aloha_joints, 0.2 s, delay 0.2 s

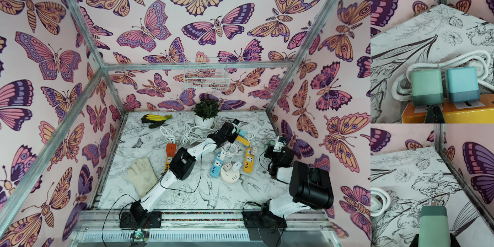R joints -23 91 23 47 -6 -2, 369 -446 87, 89 -28 -36, -30 -95 -1, 27. L joints -49 159 140 -9 -1 0, 488 -239 69, 60 -64 -48, -73 -68 0, 0. Camera -122 71 898, 64 1 -77, 0 -100 -1
[-0.853, 2.779, 2.439, -0.155, -0.016, -0.008, 0.00, -0.408, 1.581, 0.393, 0.818, -0.099, -0.034, 0.29]

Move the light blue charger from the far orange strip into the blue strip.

[-0.850, 2.843, 2.631, -0.223, -0.005, -0.003, 0.00, -0.394, 1.736, 0.371, 1.085, -0.087, -0.036, 0.00]
